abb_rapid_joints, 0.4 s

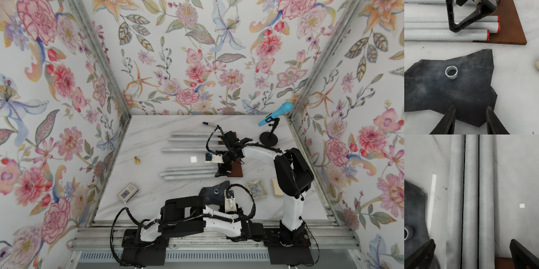R joints 32 113 78 -38 -27 -56, 320 -14 53, -3 52 -85, 100 5 0, 89. L joints -90 122 78 -51 -53 -97, 139 -53 39, 81 7 -59, 8 -100 -1, 37. Camera -133 63 887, 63 0 -77, -1 -100 0
T_ROB_R: MoveAbsJ [31.9,113.2,78.2,-38.1,-26.8,-56.4], vmax, fine, tool0;
T_ROB_R: g_MoveTo 89.3;
T_ROB_L: MoveAbsJ [-89.8,121.8,77.6,-51.2,-53.4,-96.9], vmax, fine, tool0;
T_ROB_L: g_MoveTo 37.0;

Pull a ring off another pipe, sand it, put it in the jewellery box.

T_ROB_R: MoveAbsJ [32.1,113.7,76.8,-36.2,-26.8,-56.4], vmax, fine, tool0;
T_ROB_R: g_MoveTo 90.2;
T_ROB_L: g_MoveTo 37.4;
